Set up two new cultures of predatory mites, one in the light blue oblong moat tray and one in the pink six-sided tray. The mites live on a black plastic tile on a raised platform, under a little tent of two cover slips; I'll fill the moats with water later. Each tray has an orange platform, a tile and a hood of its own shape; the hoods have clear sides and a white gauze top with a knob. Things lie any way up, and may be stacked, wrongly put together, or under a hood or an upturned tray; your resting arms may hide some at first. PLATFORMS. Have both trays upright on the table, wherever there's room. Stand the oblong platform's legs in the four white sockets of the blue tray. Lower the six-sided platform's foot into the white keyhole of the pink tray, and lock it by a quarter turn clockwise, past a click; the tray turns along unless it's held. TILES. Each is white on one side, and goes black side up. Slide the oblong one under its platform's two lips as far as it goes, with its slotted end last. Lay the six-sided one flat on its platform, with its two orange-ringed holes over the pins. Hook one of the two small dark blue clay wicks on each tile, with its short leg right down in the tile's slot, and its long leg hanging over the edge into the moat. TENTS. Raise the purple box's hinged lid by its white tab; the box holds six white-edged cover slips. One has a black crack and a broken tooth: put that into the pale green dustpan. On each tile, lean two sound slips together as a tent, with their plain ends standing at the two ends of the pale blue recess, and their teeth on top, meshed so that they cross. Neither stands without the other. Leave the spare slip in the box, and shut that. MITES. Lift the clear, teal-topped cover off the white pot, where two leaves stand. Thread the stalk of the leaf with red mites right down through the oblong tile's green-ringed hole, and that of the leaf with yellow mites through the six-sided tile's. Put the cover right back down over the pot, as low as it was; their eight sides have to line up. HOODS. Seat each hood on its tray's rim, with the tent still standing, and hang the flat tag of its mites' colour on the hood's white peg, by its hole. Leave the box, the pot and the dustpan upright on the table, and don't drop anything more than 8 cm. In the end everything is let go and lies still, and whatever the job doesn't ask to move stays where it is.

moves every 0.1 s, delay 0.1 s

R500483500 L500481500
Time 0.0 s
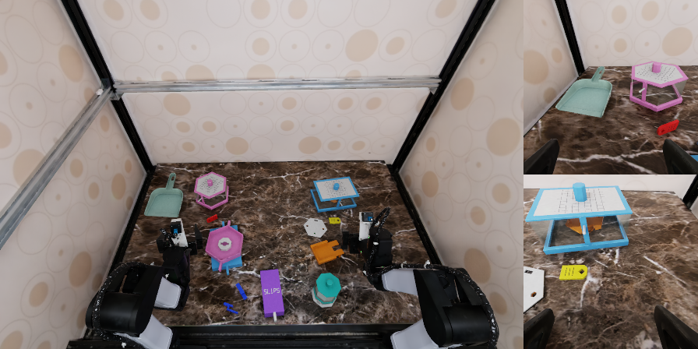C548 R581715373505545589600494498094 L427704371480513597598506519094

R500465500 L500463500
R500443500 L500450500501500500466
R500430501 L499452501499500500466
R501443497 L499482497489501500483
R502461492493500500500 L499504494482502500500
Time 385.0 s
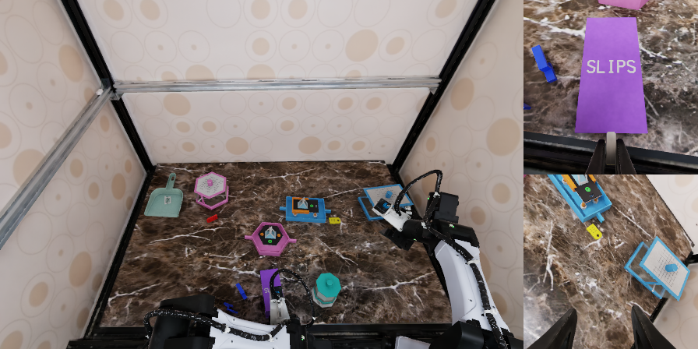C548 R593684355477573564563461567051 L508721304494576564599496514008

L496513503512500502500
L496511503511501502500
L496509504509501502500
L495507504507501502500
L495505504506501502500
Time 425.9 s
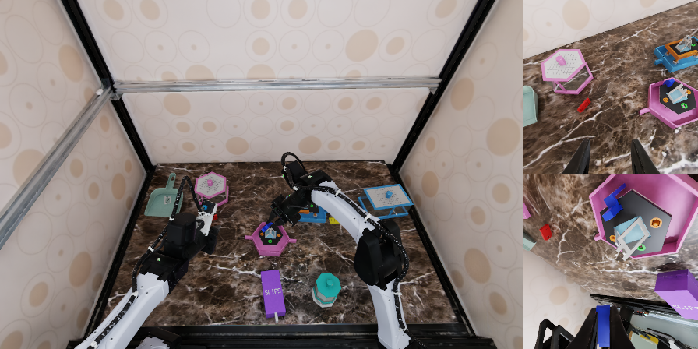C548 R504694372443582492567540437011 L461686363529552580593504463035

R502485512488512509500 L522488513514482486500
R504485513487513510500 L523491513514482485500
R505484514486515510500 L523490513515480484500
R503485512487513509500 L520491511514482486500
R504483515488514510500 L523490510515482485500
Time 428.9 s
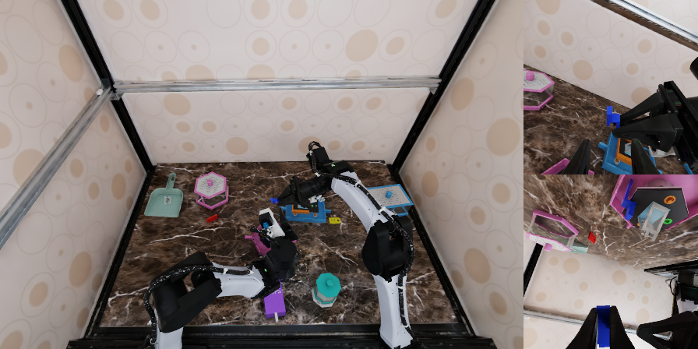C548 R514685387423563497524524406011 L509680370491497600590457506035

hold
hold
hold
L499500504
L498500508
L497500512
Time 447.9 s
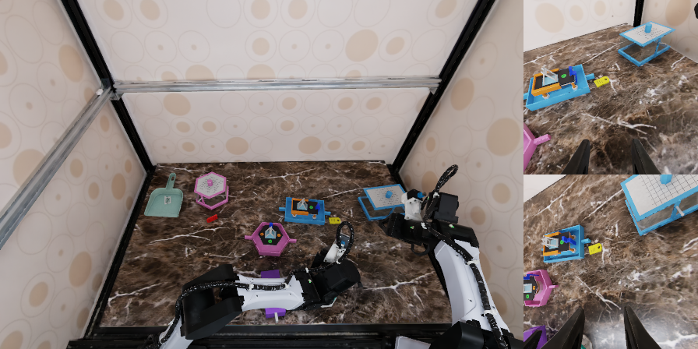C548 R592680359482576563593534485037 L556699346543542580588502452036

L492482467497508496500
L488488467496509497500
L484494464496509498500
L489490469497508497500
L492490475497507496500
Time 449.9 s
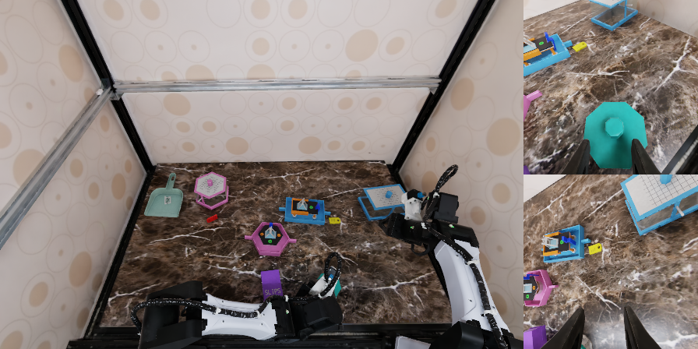C548 R592680359482576563593534485037 L546703322556551566576499436036

L501490499500501496500
L501497499
L500502500
L499503500
L499502501
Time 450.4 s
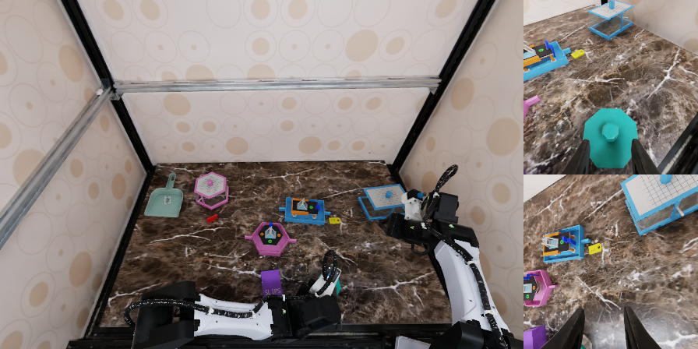C548 R592680359482576563593534485037 L546700321559548565576496435036

L499502501
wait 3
L502506504
L504510508
L504510507
L505514508
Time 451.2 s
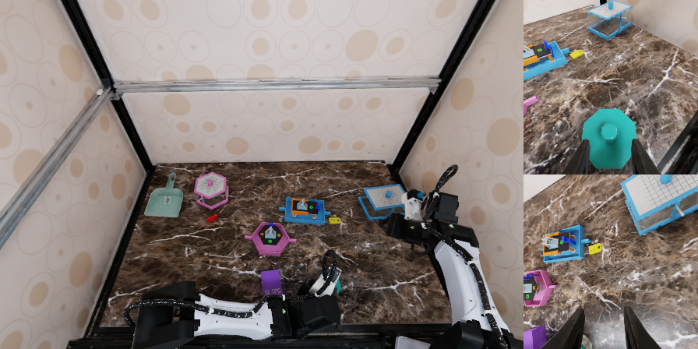C548 R592680359482576563593534485037 L547700321559548565575495435036

L505517508
L506518507
L505516506
L505514506
L505513507
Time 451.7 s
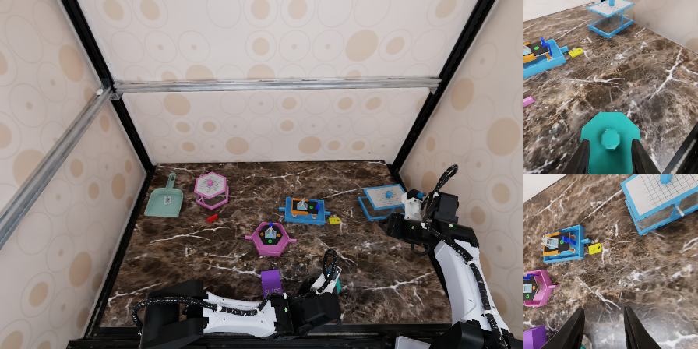C548 R592680359482576563593534485037 L548703323559548565576495435036

L505514508
L505514507
L505511505
L504509504
L503507503
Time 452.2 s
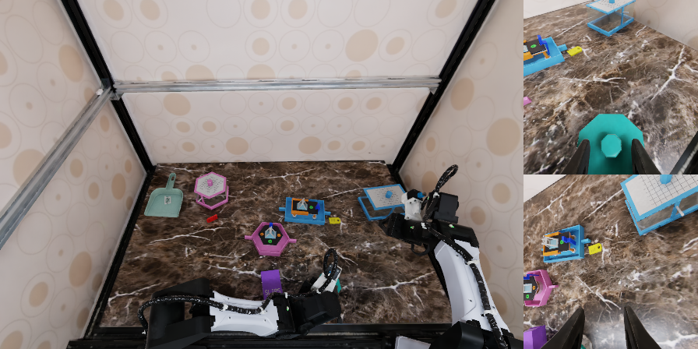C548 R592680359482576563593534485037 L549706324559549564576495435036

L503506504
L503507503
L502507504
L502506503
L502502502
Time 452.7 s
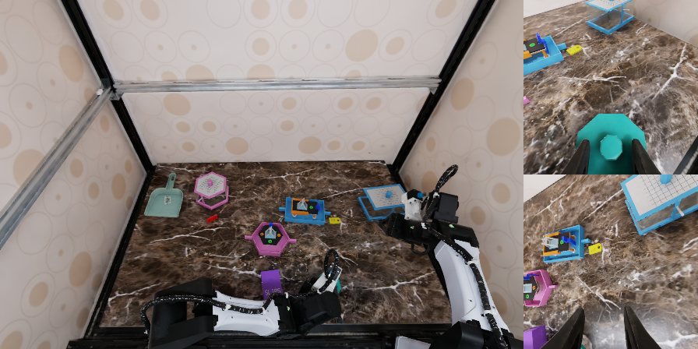C548 R592680359482576563593534485037 L549707325558549564576496435036

L503498501
L502497500
L502497500
L502497500
L501498500
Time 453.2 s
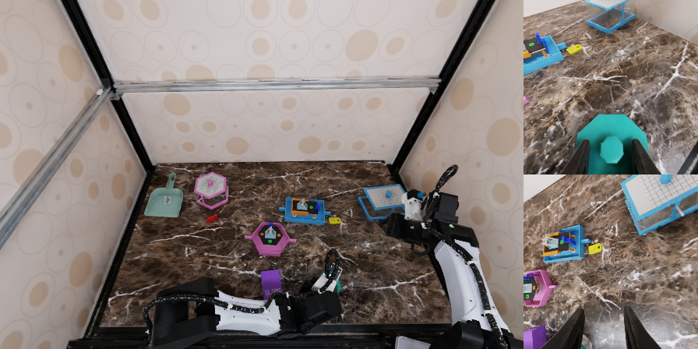C548 R592680359482576563593534485037 L550708325558549565576496435036

hold
hold
hold
L500501500500500501464
L500501500500500501464
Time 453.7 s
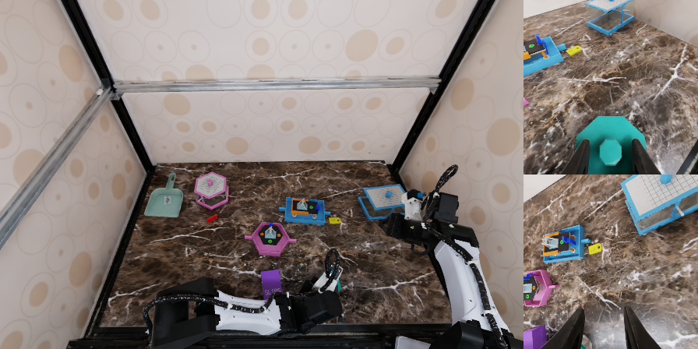C548 R592680359482576563593534485037 L550707325559549565576496435017

L500501500500500501484
L500501500500500501484
L499501500500500501484
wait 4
L501496500501500500490
L503491500501500499490
L502487500
L502484500
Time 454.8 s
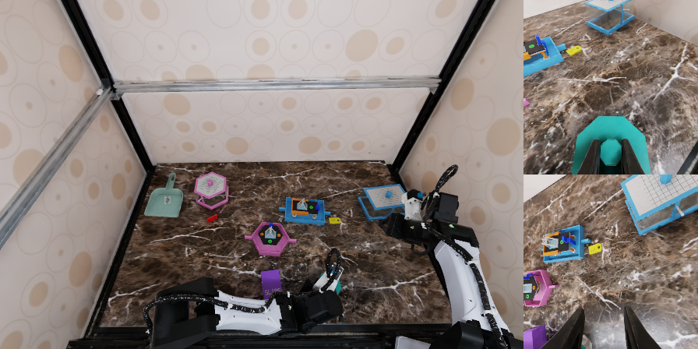C548 R592680359482576563593534485037 L550707325558550565575497434017

L501480500
L501475500501499497490
L500465500501499496490
L499456500501499496490
L498448500501499495490
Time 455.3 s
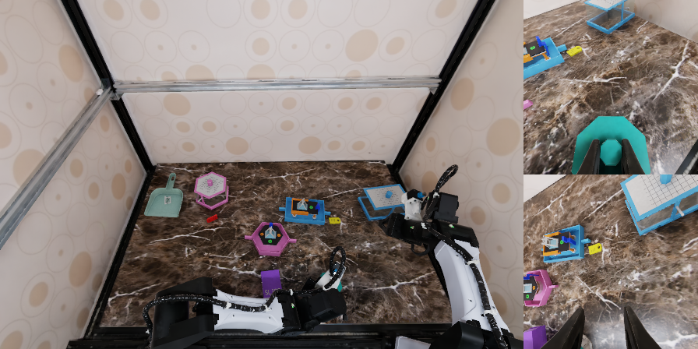C548 R592680359482576563593534485037 L550705325557552564575499434017

L497445499501499495490
L495447499501499496490
L493451499
L493464499
L494474499
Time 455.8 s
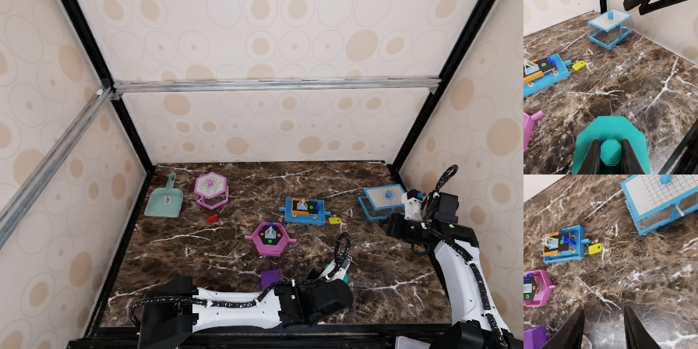C548 R592680359482576563593534485037 L551690326557550564575498434017

L494482499
L496484499501499497490
L497482500501499495490
L498480500501499495490
L499481500501499495490
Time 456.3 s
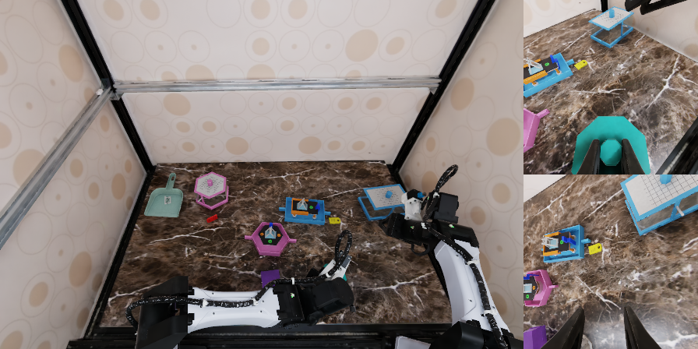C548 R592680359482576563593534485037 L550689325556552564575499434017

L499485500501499496490
L500492501501499497490
hold
hold
hold
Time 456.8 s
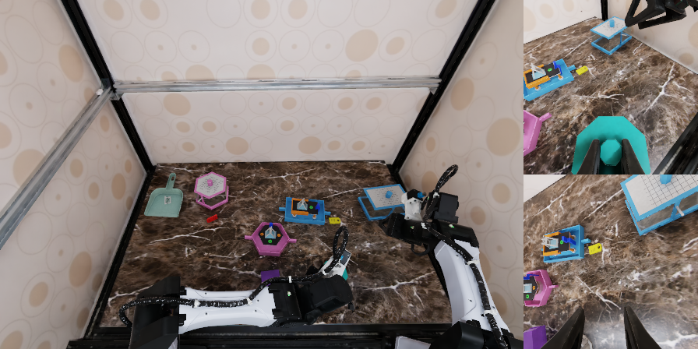C548 R592680359482576563593534485037 L550684325558549565576497435017

hold
hold
hold
L500502500
L500503500
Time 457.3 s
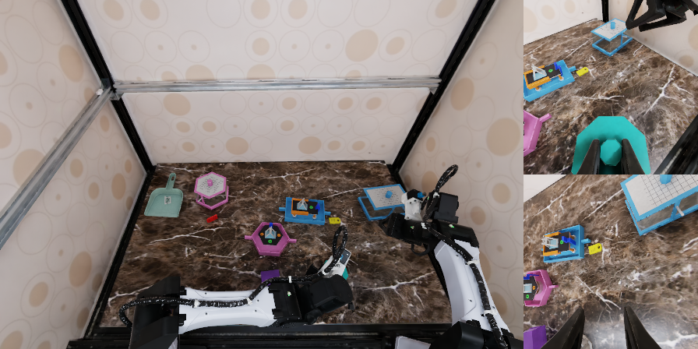C548 R592680359482576563593534485037 L550684326558548565576497435017

L500503499
L499504499
L499504500
L486504503499496501490
L473505504499492501490
L468504504499491501490
L469498504500491500490
